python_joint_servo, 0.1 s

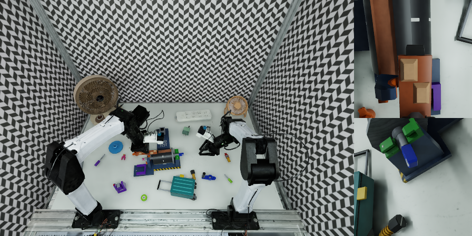R joints 0 103 69 -64 -49 -68, 289 -174 114, -11 75 -65, 88 -24 -42, 32. L joints -31 100 87 -72 15 54, 267 96 164, -8 -27 -96, -99 -7 10, 11. Camera -114 -60 871, 64 1 -77, 1 -100 -1
right.servo_j([0.002, 1.791, 1.201, -1.116, -0.859, -1.192])
right.gripper.move(0.032)
left.servo_j([-0.536, 1.747, 1.511, -1.261, 0.261, 0.946])
left.gripper.move(0.011)

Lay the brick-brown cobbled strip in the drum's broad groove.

right.servo_j([0.031, 1.921, 1.249, -1.180, -1.018, -1.357])
left.servo_j([-0.623, 1.826, 1.613, -1.237, 0.282, 0.811])
left.gripper.move(0.000)
